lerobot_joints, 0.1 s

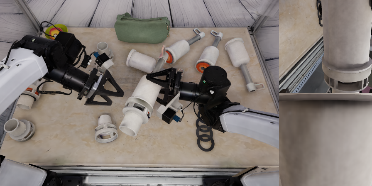R joints 25 89 34 48 -52 -87, 292 -25 203, 23 97 -7, 17 3 99, 70. L joints -15 93 78 -76 60 -1, 235 88 228, -23 -83 -50, -10 -49 87, 85. Camera 5 1 695, 47 2 -88, 1 -100 -1
{"right_j1.pos": 25.0, "right_j2.pos": 89.1, "right_j3.pos": 33.8, "right_j4.pos": 48.1, "right_j5.pos": -52.3, "right_j6.pos": -86.6, "right_grip.pos": 82, "left_j1.pos": -15.4, "left_j2.pos": 92.9, "left_j3.pos": 78.4, "left_j4.pos": -76.1, "left_j5.pos": 60.3, "left_j6.pos": -1.3, "left_grip.pos": 99}

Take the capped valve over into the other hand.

{"right_j1.pos": 24.9, "right_j2.pos": 90.6, "right_j3.pos": 32.9, "right_j4.pos": 51.2, "right_j5.pos": -53.9, "right_j6.pos": -86.5, "right_grip.pos": 63, "left_j1.pos": -16.1, "left_j2.pos": 93.2, "left_j3.pos": 79.3, "left_j4.pos": -82.6, "left_j5.pos": 65.2, "left_j6.pos": 1.0, "left_grip.pos": 100}
